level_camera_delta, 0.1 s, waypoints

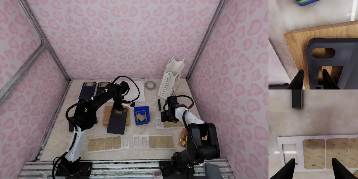R 236 840 420, -1 97 26, 100 0 3, 67. L -116 834 508, -1 100 3, -11 3 -99, 36. Camera 890, 0 77 64, 100 0 0

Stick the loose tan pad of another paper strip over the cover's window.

R502500493496497501501 L536440491524505486501
